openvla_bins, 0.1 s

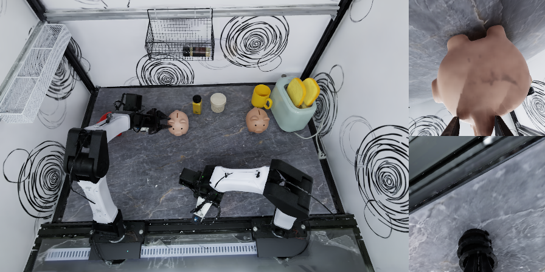R 18 255 873, 1 51 86, -89 -38 24, 5. L -163 -60 981, 72 3 69, -16 -97 21, 36. Camera 915, 0 -51 -86

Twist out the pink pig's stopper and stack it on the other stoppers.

127 126 126 129 126 129 12 126 128 126 128 128 128 98
